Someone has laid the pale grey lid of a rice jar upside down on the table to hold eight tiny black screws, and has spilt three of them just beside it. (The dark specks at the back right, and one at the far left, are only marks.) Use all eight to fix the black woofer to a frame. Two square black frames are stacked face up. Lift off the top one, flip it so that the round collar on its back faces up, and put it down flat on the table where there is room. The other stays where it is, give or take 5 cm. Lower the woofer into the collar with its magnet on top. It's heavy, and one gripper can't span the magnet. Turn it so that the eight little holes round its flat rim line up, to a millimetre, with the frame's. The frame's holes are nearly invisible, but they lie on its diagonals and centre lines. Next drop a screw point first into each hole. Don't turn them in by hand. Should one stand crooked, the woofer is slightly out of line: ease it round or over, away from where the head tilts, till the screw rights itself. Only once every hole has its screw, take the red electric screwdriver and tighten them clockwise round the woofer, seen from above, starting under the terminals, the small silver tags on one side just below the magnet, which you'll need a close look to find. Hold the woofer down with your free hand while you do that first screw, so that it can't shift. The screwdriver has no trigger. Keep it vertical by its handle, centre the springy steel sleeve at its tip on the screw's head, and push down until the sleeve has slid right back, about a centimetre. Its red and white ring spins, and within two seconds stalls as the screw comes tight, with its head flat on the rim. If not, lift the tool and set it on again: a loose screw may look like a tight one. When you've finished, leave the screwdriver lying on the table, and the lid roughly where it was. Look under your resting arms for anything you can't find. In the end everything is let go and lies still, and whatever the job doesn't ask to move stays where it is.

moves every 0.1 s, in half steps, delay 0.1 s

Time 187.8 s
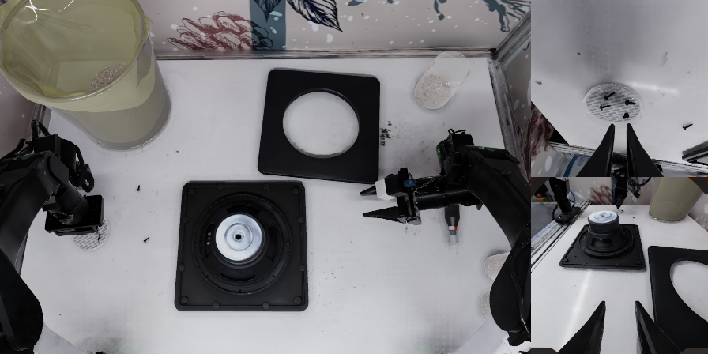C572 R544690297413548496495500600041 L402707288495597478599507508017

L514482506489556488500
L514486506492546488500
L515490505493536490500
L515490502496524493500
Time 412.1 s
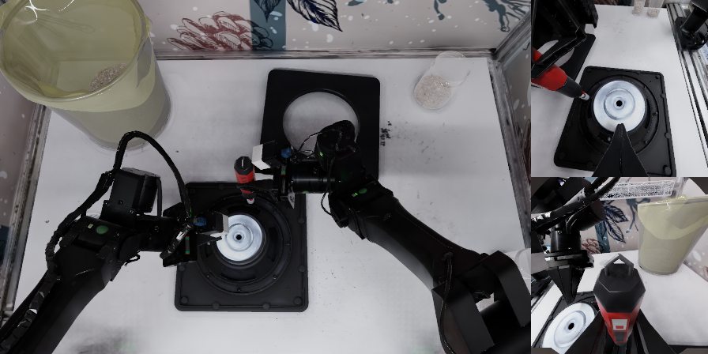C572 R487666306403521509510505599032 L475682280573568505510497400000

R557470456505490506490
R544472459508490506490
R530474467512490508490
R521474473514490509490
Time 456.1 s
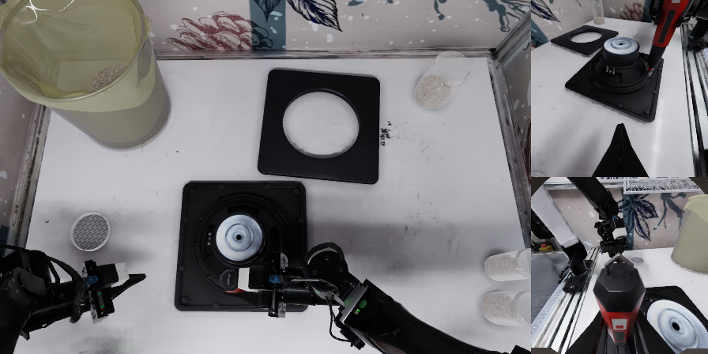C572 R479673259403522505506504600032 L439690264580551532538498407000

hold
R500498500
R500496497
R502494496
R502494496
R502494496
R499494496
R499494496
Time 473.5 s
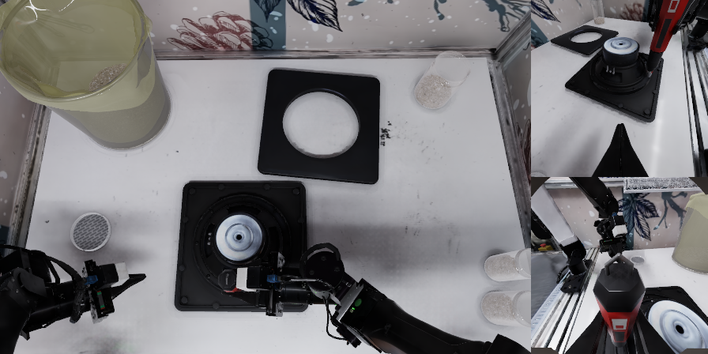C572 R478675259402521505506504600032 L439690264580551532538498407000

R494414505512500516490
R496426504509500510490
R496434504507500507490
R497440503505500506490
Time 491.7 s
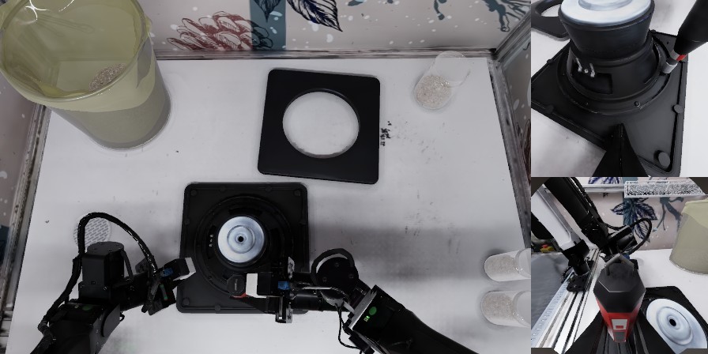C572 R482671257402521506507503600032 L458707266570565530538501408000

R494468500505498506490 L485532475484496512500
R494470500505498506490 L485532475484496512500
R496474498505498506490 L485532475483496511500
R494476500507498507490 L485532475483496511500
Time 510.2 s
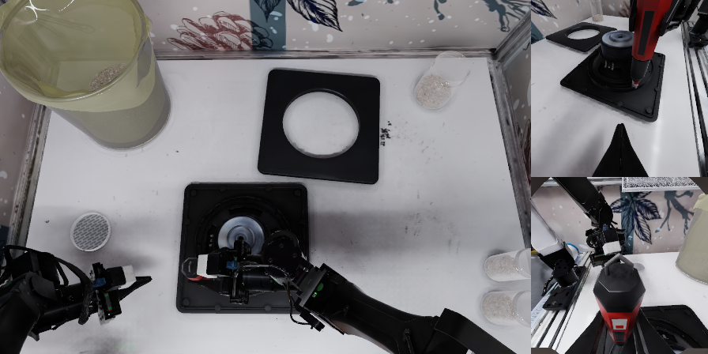C572 R463675264402521504505503600032 L440695263580551531538498407000

R517576492483504475490
R517576492483504475490
R517576492483504475490
R517574492483504475490
R519574491483504475490
R519574491483504475490
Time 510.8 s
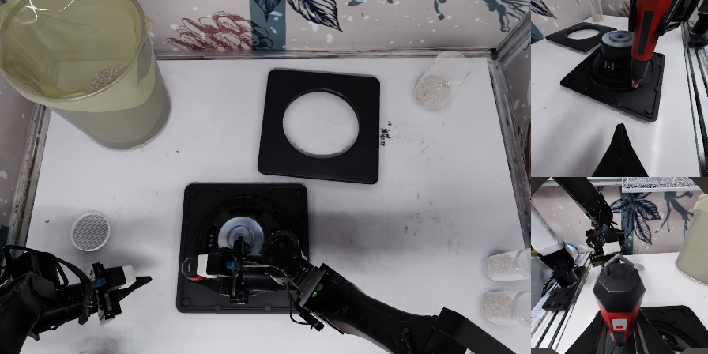C572 R463675264402520504505503600032 L440695263580551531538498407000

R519574491483504475490
R519574491483504475490
R519574491483504475490
R513538493492502486490
R509502498500502497490
R504468499507500507490
R497432500515500519490
R493398504521498529490
R488364505530498541490
R488364505530498541490
R488366505530498541490
R488366505530498541490
R488366505530498541490
R491384505523500531490
R493400504519500523490
R496412504513500518490
R496414504513500518490
R497422503511500515490
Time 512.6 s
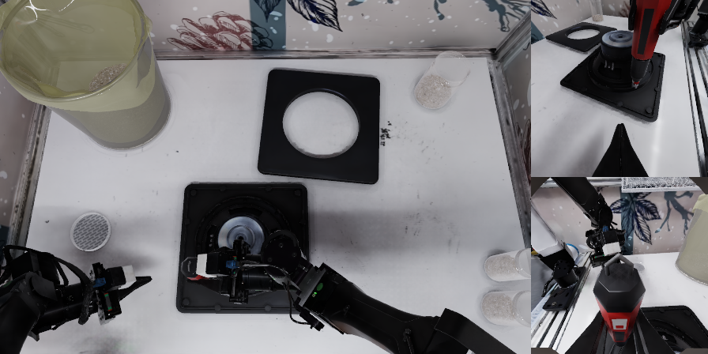C572 R463674264402521504505504600032 L440695263580551531538498407000

R497428503509500513490
R497434503508500512490
R499440501507502510490
R499446501507502507490
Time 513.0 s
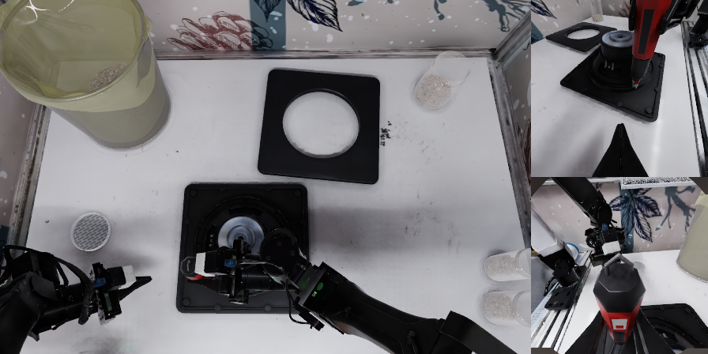C572 R463674264403523504505505600032 L440695263580551531538498407000

R500452503505502506490
R500456503504502504490
R500456503505502506490
R501456501505500509490
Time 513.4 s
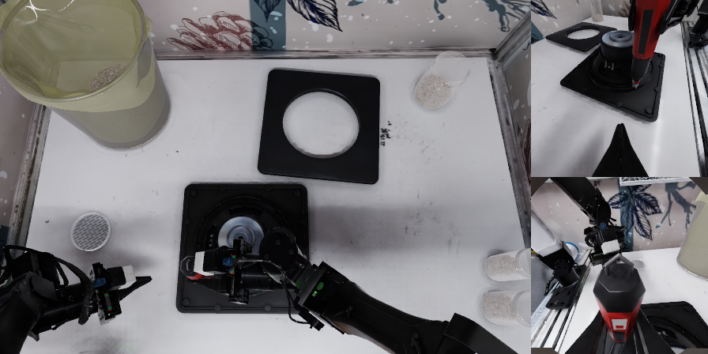C572 R463674264403525504506506600032 L440695263580551531538498407000

R500456503507502510490
R500454500507500510490
R500454500507500510490
R500454500507500510490
R499456501507500510490
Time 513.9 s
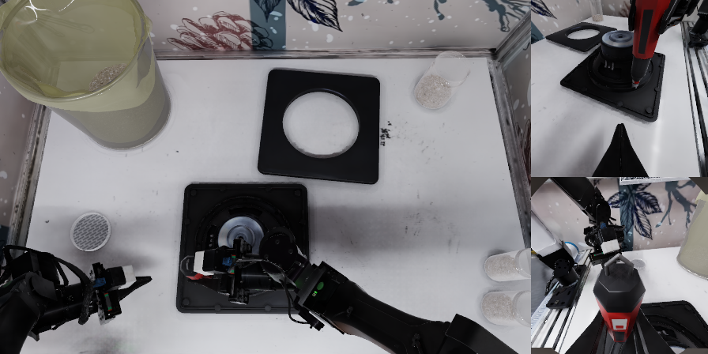C572 R463674264403526504506506600032 L440695263580551531538498407000

R499458501507500510490
R497470500505500509490
R496492501
R496508501
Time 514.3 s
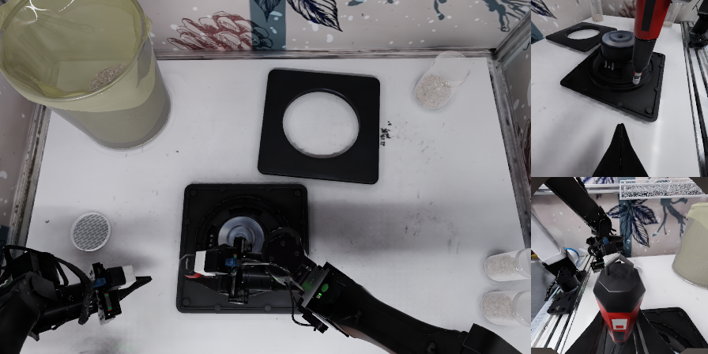C572 R463668265402521506507503600032 L440695263580551531538498407000

R499512501
R497512500
R497512500
R497514500
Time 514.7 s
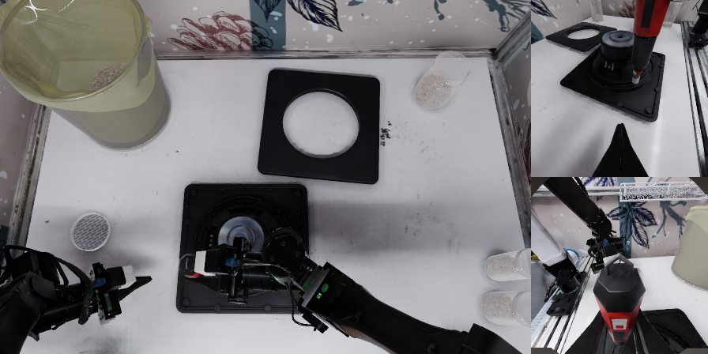C572 R463667265402520506507503600032 L440695263580551531538498407000

R499514501
R500510500
R500504500
hold
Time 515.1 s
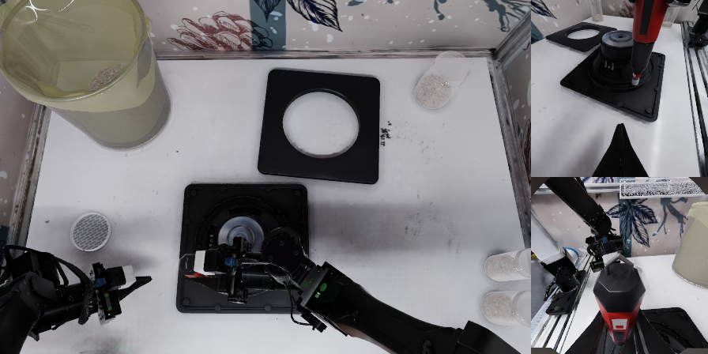C572 R463669265402521506507503600032 L440695263580551531538498407000

hold
R503502497
R504504496500500497490
R504508496
R503510497
R503512497499500496490
R501514499
R503514500
R503514500
R503512500
R503512497
R503512497
R503512497
R503510500
R503510500
R503510497
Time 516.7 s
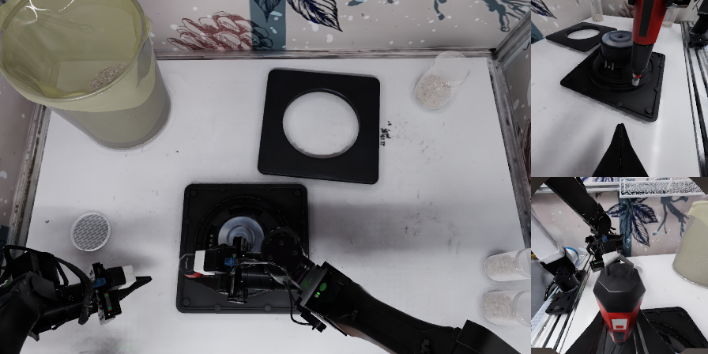C572 R463669265402521506507504600032 L440695263580551531538498407000

R503508497
R501506499
R503506500
R501504499
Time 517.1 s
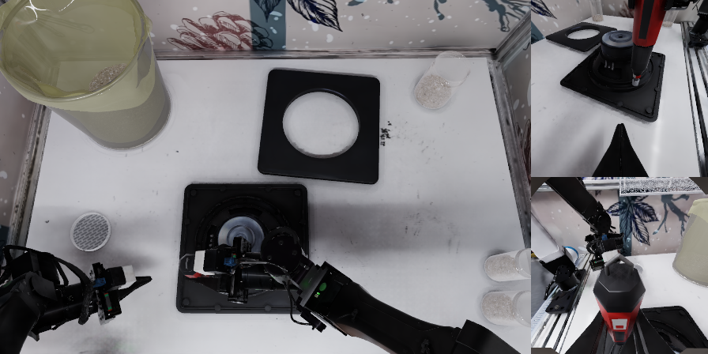C572 R463670265403522506507504600032 L440695263580551531538498407000

hold
hold
hold
hold
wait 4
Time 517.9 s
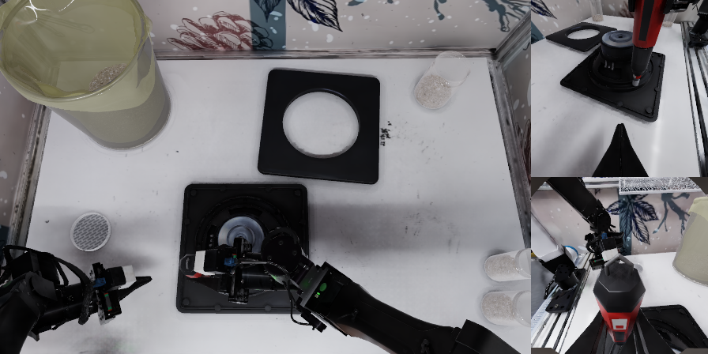C572 R463670265403523506507504600032 L440695263580551531538498407000

hold
R499506501499500499490
R497512503
R497516503497500497490
R497516503
R500528500493500493490
R504540499491502490490
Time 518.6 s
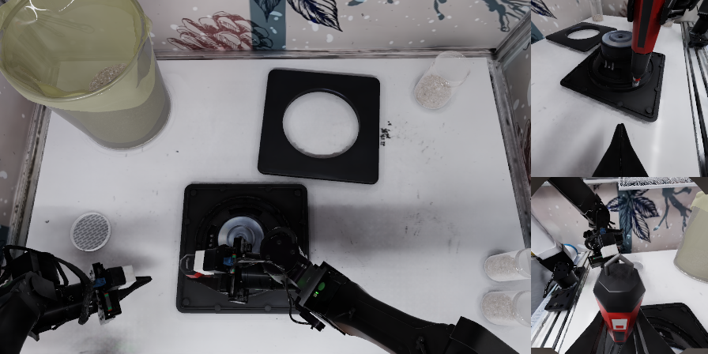C572 R463672265403524506507505600032 L440695263580551531538498407000

R506542497491502487490
R507554496489502485490
R509558495488502484490
R510564493487502482490
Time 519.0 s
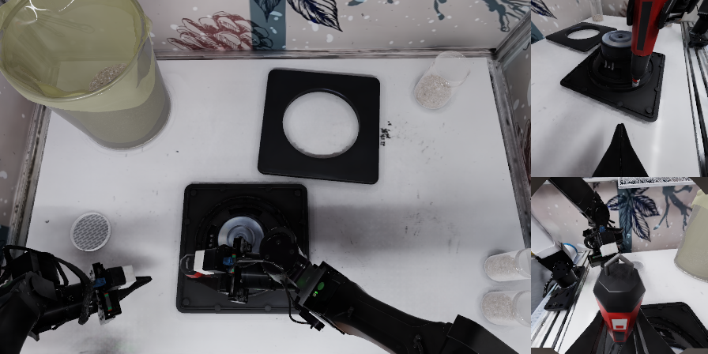C572 R463674265403525506507505600032 L440695263580551531538498407000

R513562493487502482490
R513564493485502481490
R514570492484502480490
R516576491484502480490
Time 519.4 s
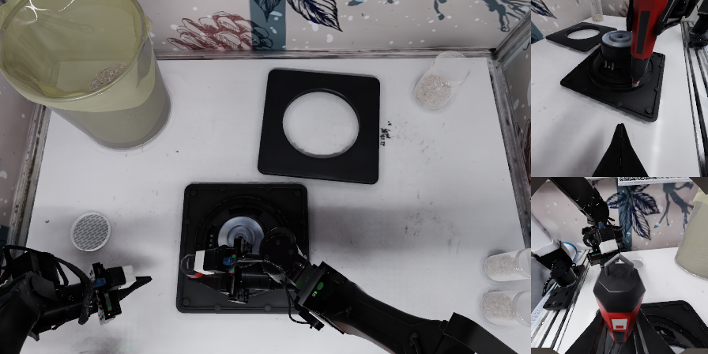C572 R463675265403525506507506600032 L440695263580551531538498407000

R519580491484502477490
R519578491483502475490
R517578489483502475490
R500500500500500500490
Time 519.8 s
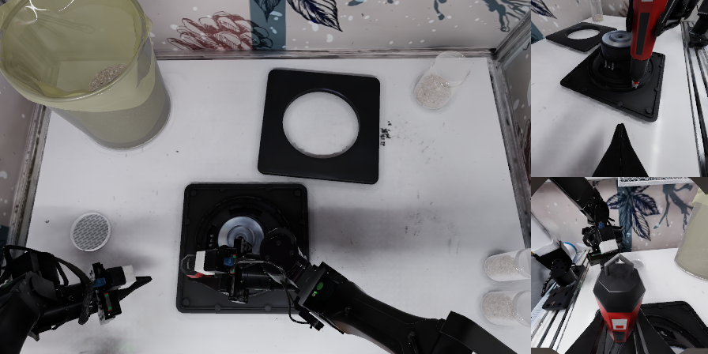C572 R463675265403524506507505600032 L440695263580551531538498407000

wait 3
R496468501507500510490
R491430502513498520490
R489396502521498532490
R484362506528496542490
R486362508528498542490
R486368508528498539490
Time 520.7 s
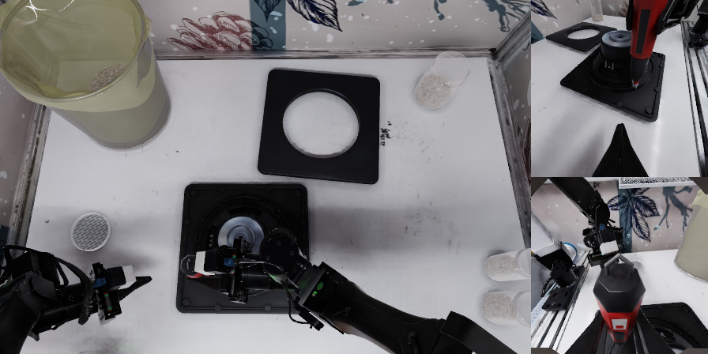C572 R463674265403523506507504600032 L440695263580551531538498407000

R487374507525498536490
R491392505520498531490
R497430503509500513490
R500454500503500503490
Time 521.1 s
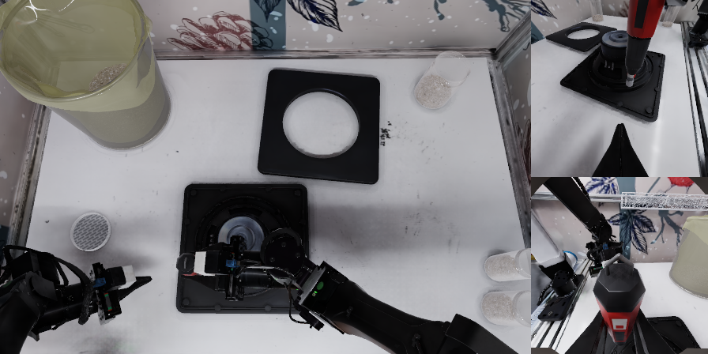C572 R462666266401513507506498600032 L440695263580551531538498407000

R503472497496500496490
R503486500495500494490
R503498500493502490490
R503500500493502490490
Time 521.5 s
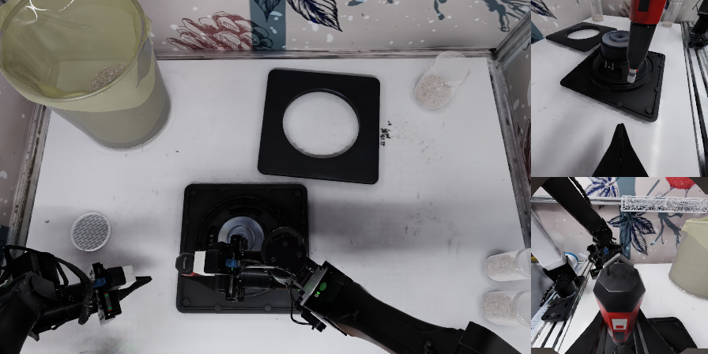C572 R462664265401515506506499600032 L440695263580551531538498407000

R503498500493502490490
R501494501495502491490
R503492503495502491490
R501490501495502494490
